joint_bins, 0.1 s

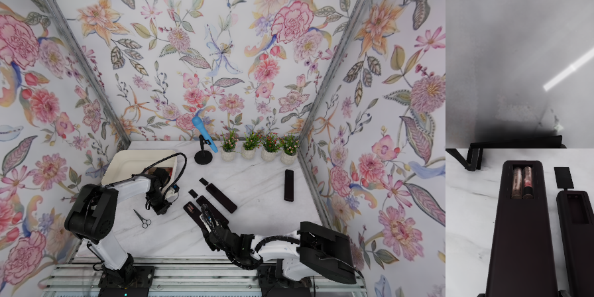R joints 72 78 23 19 23 16, 166 -3 81, 60 58 -55, 70 -71 1, 47. L joints -15 101 57 -46 -2 30, 278 241 17, -1 5 -100, -70 -72 -3, 53. Camera -112 -68 870, 68 0 -73, 0 -100 0

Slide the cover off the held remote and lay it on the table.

129 128 128 127 130 128 3 128 127 128 128 128 128 129
